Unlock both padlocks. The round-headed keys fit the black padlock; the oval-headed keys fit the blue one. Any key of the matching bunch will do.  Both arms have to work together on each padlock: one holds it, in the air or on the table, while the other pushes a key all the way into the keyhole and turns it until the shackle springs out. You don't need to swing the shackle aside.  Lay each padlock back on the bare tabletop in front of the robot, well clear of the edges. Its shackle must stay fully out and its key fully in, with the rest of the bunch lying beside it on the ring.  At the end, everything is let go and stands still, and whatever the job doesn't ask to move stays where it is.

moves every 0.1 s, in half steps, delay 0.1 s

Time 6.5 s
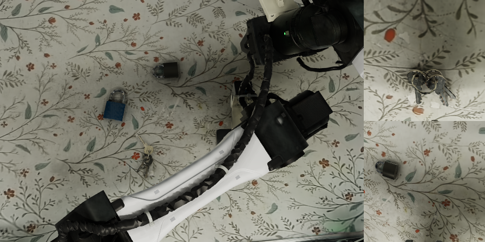C581 R532651305465592519590528533018 L532682264499600499600501505016

L495528514500492500500
L495524514500494500500
L497518512
L495514513
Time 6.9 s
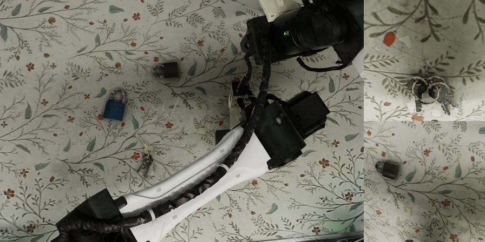C581 R532651305465592519590528533018 L532684264499600499600501507016

L495512511
L495512511
L495512511
L495510511
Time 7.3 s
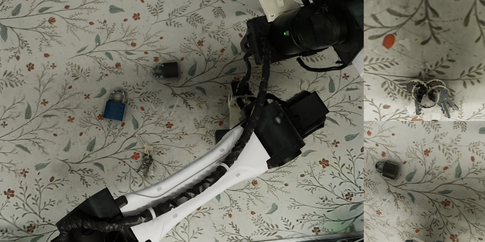C581 R532651306465592519590528533018 L532685264499600499600501508016

L499506506
L500504502
hold
hold
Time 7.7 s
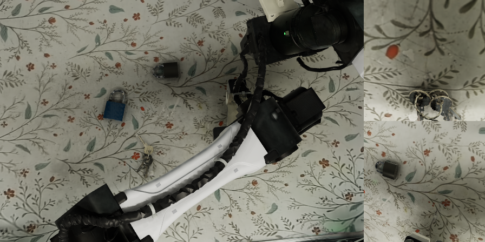C581 R532651306465592519590528533018 L531686266499600499600501509016

L500504498
L500506498
L500508498
L500508498
L502508500
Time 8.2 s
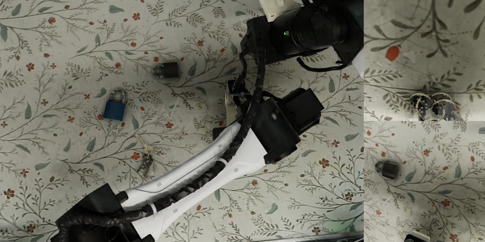C581 R532651306465592519590527533018 L531687265499600499600501509016

L502508500
L504506500
L502506500
hold
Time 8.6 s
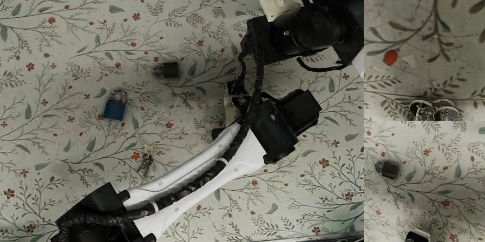C581 R532651306465592519590527533018 L531689265498600499600502509016

hold
hold
hold
L502500500502500500489
L502500500502500500489
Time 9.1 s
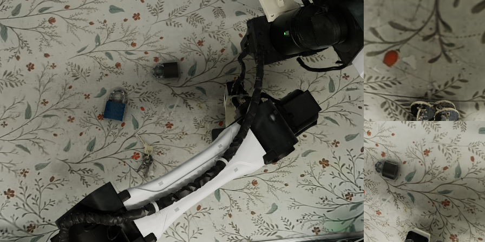C581 R532651306465592519590527533018 L531689265499600499600501509013

hold
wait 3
L494478499500500502506
L492454499
L490434499514508499500
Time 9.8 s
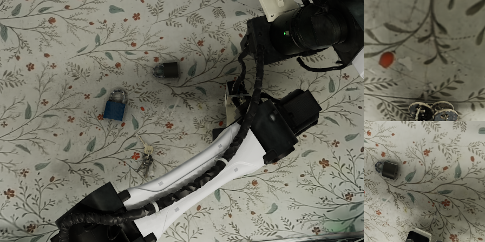C581 R532651306465592519590527533018 L531689265499600499600501510005

L492414501530518495500
L489404509543526492500
L498390516553532485500
L510406525545572488500
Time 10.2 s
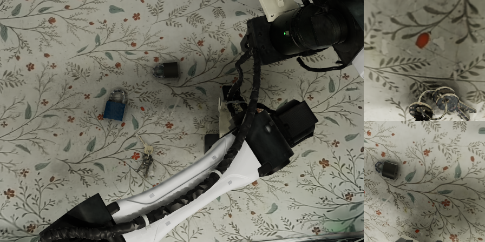C581 R532651306465592519590527533018 L525683263495599509600505501005

L519430528532610499500
L523452530523640512500
L520466522518654522500
L516466517517662527500
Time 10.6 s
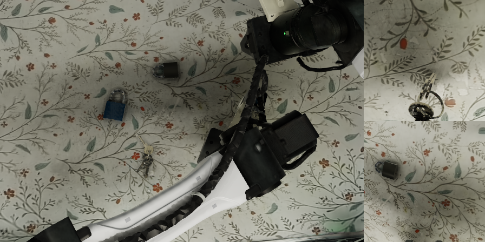C581 R532651306465592519590527533018 L525679264500598518590508457005

L513466515515666529500
L502456518528632519500
L490446521539596508500
L481436528550566497500
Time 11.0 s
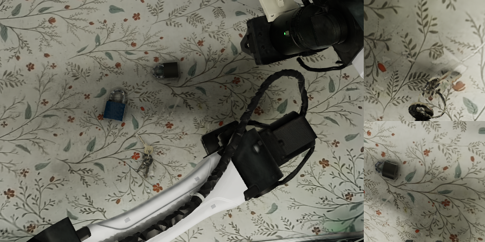C581 R532651306465592519590527533018 L523680264498598520539519410005

L492416539559552484500
L501412550564546476500
L501416552564542476500
L501420554566538476500
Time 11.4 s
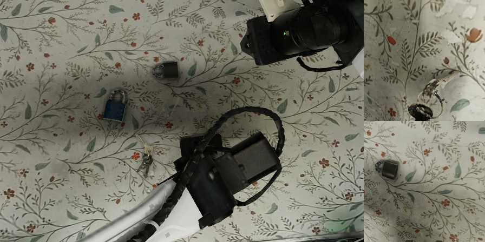C581 R532651306465592519590527533018 L512677264505592539510539408005

L503418558566536474500
L503414558566536474500
L504408562568536472500
R478496480500494500500 L508406562564532472500
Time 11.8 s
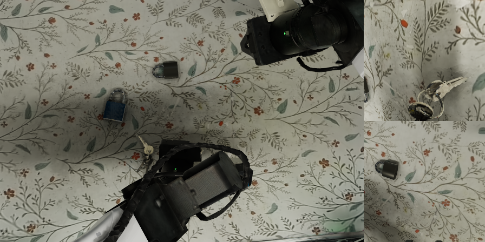C581 R532651306465592519590527533018 L506677266515583554497555416005

R456494460500488500500 L511406557560528472500
R439490445498482500500 L517404555556526473500
R436486438498482500500 L515404551556526473500
R444482437500482500500 L512404547554526473500
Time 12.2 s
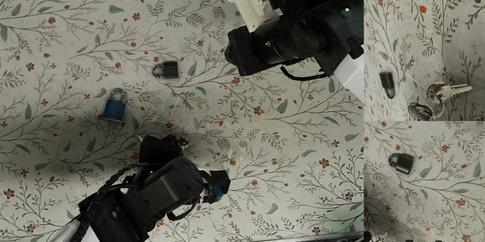C581 R524651300464592516587527540018 L500675270526571565488569429005

R448480437500484500500 L514404541552526471500
R449476432500484500500 L516402539552528471500
R449472432500484500500 L516400539554530471500
R450470434500486500500 L515398537554530471500
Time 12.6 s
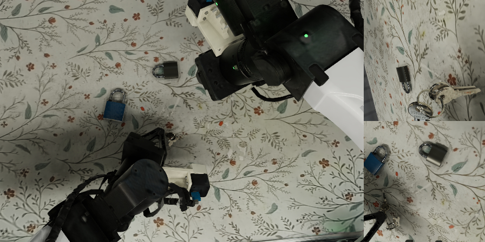C581 R512651291463592511582527550018 L495674273535561572482579441005

R450470440502486500500 L513394537556530471500
R455470450502486502500 L517390533553530469500
R464476457502488502500 L519388530552528471500
R473484466500492500500 L523390526550526471500
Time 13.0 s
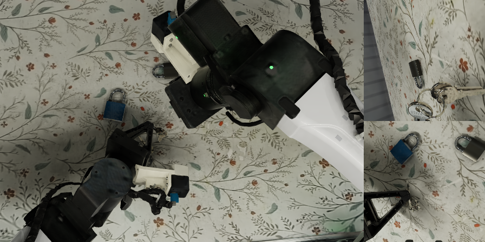C581 R502648281461592507576527559018 L490673276545549575479587455005

R482498480500492500500 L522392524548524471500
R487506489500492500500 L520396522546522474500
R492514497500492498500 L518402520542520476500
R490518499500492500500 L520408518540520478500
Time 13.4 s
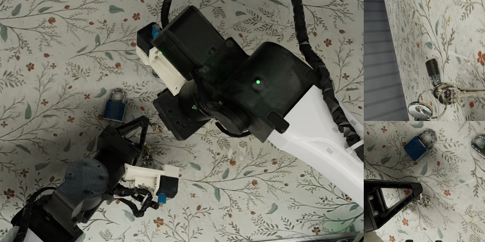C581 R499648278461592506574527562018 L489669278552539576480592466005

R488518499500490500500 L518414516536518479500
R488518497500490502500 L516420517534518481500
R489520495500488500500 L515424515534516481500
R489520495500488500500 L515426515533516483500
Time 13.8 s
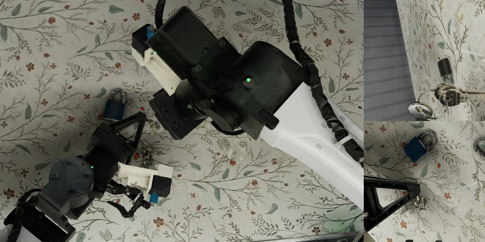C581 R498650279462592505573527563018 L488667279556533576481594472005

R493516493498490500500 L519428510529512483500
R495512492498492500500 L519426510527510483500
R497508492498494502500 L521428510525508484500
R499508492 L519430510525508486500
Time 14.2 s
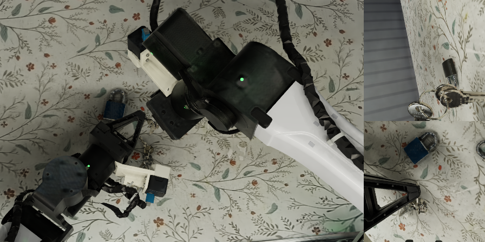C581 R497651279462592505571526565018 L488666279559530575482595476005

R499508492 L519432510523508486500
R499506492 L517434510523508486500
R499502494 L515438511521506486500
R497498494 L513442511519504486500
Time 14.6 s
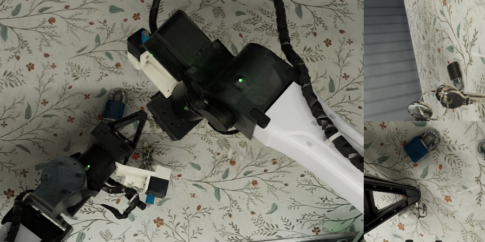C581 R497653278462592504570526566018 L489665279561528574482596479005

R500498496 L509452509515502489500
L507464509511500493500
L503476508508498495500
R502496500 L500488504
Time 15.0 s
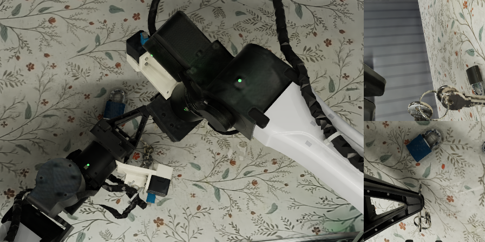C581 R497653278461592503569527567018 L490658280564519575487598486005

R500496500
R502496500
R502496500 L498504500
R502496500 L498506500
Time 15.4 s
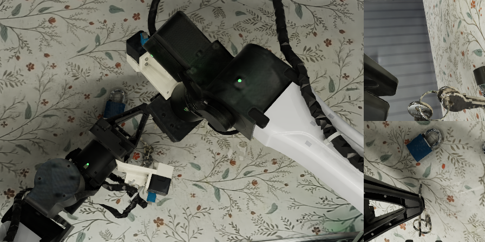C581 R497653278461592503569527567018 L490658280564518575488598487005

R500496500 L498506500
R500496502 L498504500
R500496500 L498504500
R500496500 L498506500
R500496500 L498504500
R500496500 L500504500
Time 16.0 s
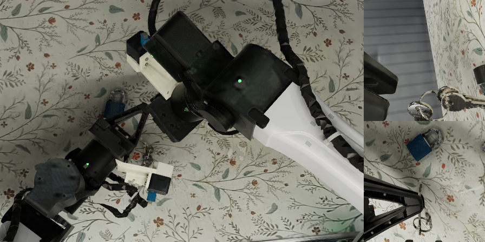C581 R497653278461592503569527567018 L490658280563518576488598487005

L500504498
L500504498
L500504498
L500504500
R496506498 L500504500
R494512497 L500504500
R491518495 L500504498
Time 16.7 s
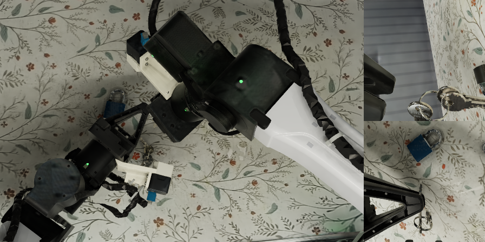C581 R497653278461592503569527567018 L490658281563518576488598487005

R493516495 L500504498
R492516499
R492516503
R490518503
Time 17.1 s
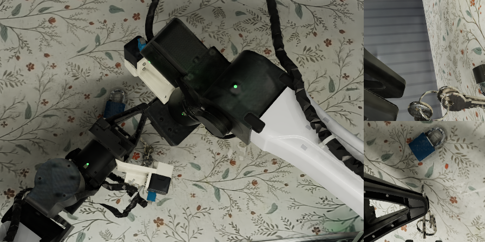C581 R496655277460592503569528567018 L490658280563518576488598487005

R494516503
R496514502
R498514502
R498514502
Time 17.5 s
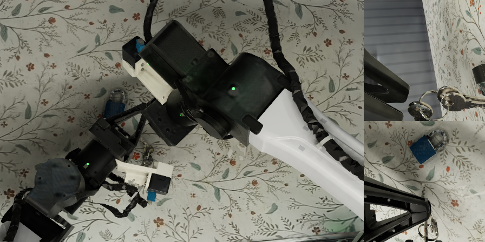C581 R495655277460591503568528568018 L490658280563518576487598486005

R498512502
R500512502
R500512502
R500512502
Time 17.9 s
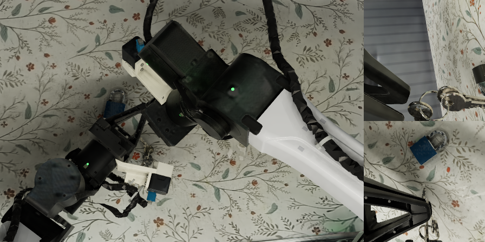C581 R495655277459591503569528567018 L490658280563518576487598486005

R500512502
R500510500
R502508500
hold
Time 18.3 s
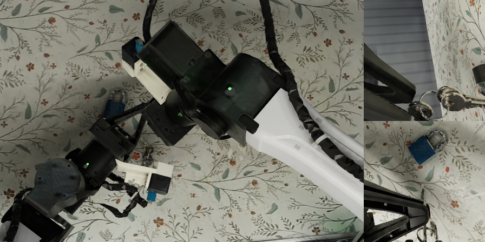C581 R495657277461592503569527567018 L490658280563518576488598486005

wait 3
R498500502
R498502502
hold
hold
R498500502500500500482
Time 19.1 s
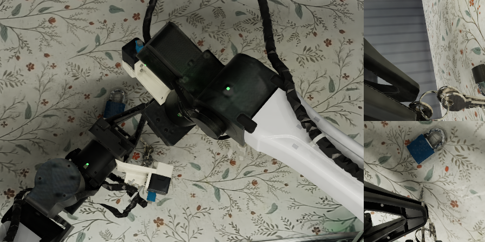C581 R495657277461592503569527567018 L490658280563519576487598486005

R498500500500500500482
R498500500500500500495
R500500502
R500500502
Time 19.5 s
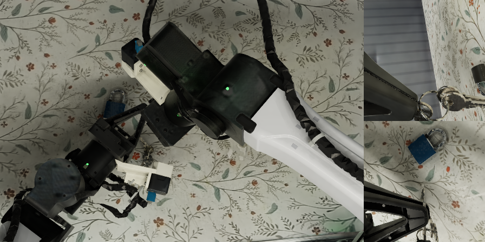C581 R494657277460592503569528567001 L490658280562519576487598486005

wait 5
L500498502500500500514
L500498502500500500514
L500498502500500500509
R500494498
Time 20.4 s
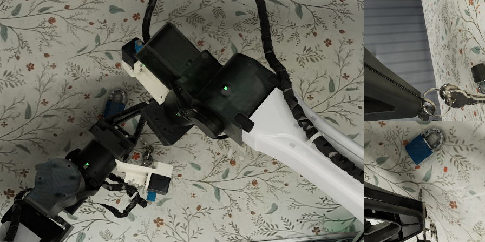C581 R495658277462592503570527566001 L490658280562519576487598486018

R500492498
R500492498
R500492498 L484496481
R500492498 L468492463
R527494510498508504499 L469500465490496503540
R554494519498516504500 L478514482477492508540
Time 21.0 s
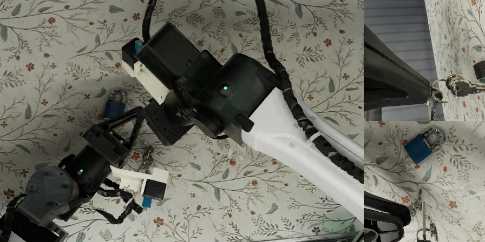C581 R495658277462592503570526566001 L488655277563517576489599488027

R574496523499522506500 L488532499467490513521
R587492532501526508499 L495542513461486516500
R584490534501528512499 L500540520459486516500
R575492531503526512500 L502540522461484516500
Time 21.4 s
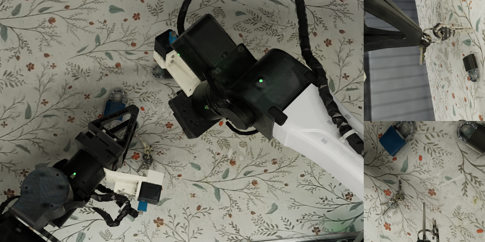C581 R507658281463593506577527558001 L486656277558528576486596476057

R573494531501526512500 L502542522461484516500
R575496531501526512500 L502548522459484516500
R573496531501526512500 L502550520457484516500
R577498531501526512500 L502548520459484516500
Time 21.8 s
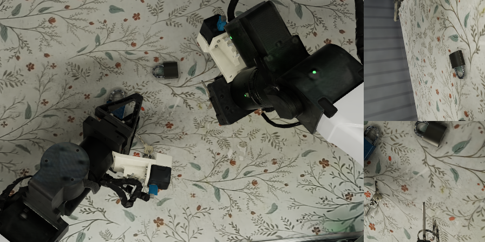C581 R520658286461591512583529547001 L487658281551543575484590460057

R575496529501524512500 L502546520459484516500
R573498527503524510500 L501546516461486516500
R546498516503514508500 L502548520456484518500
R519498506503504508500 L502550522452482519500
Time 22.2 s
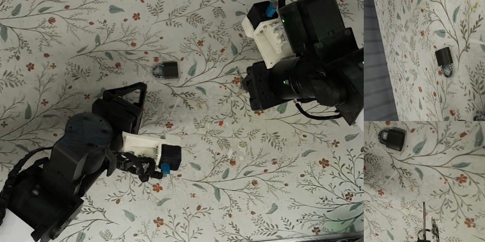C581 R533658291461590518589532533001 L488661285543558570483581444057

R500498500503498508500 L502552526448478521500
R498498496503498506500 L496556522444478521500
R498500498503498506500 L494560517442478524500
L489562513440476524500
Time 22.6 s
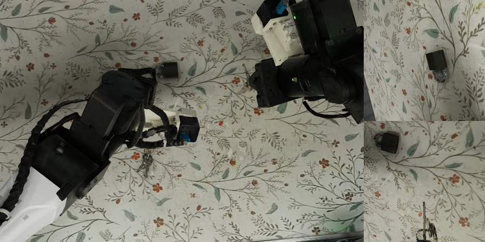C581 R535658292460590518589533532001 L491664292533574559484566427057

L485562511440476524500
L483562508438476524500
L482562506438478524500
L484562499436478524500
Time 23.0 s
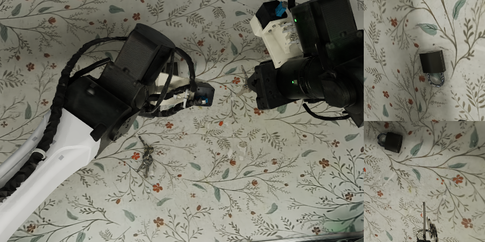C581 R534658291458589519588534534001 L493668299520587544489547412057

L482554484448486519500
L482552476450486519500
L479548472450488519500
L487544485453488516500
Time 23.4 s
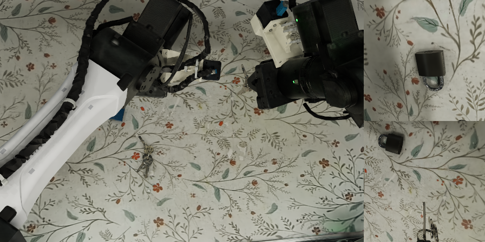C581 R534658292458589519588534534001 L494672303511595528494529404057

L482544480461492514500
L477544470461492514500
L481540470461492514500
L488536481463492512500
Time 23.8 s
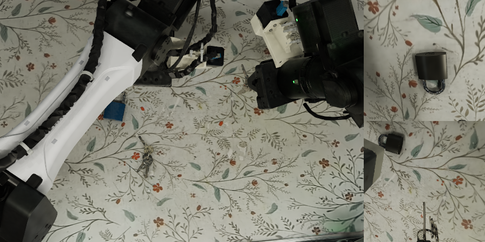C581 R534658292458589519588534534001 L494674306506598518499518402057

L486540479461492512500
L481542474459492514500
L479538468465494513500
L478534460469498511500
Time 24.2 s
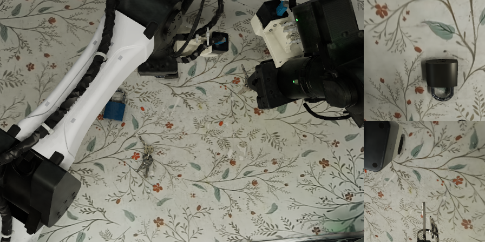C581 R534658292458589519588534534001 L496675309504599511503511401057

L478530456473500511500
L483526463477500508500
L485526471480500506500
L487528473480500506500
